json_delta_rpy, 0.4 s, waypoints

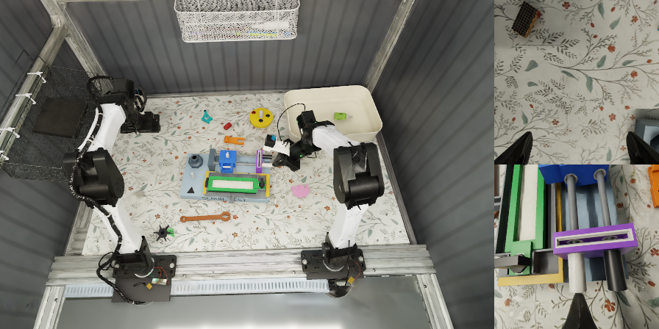R 330 -142 77, 0 66 -75, 98 -15 -13, 0. L 459 324 146, 36 -1 -93, -2 -100 1, 83. Camera -182 -48 959, 50 1 -86, -3 -100 -3

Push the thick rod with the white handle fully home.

{"right": {"position": {"x": -0.9, "y": 5.2, "z": 1.0}, "rotation": {"roll": 0.9, "pitch": 0.0, "yaw": 0.2}}, "left": {"grip": 0.91}}
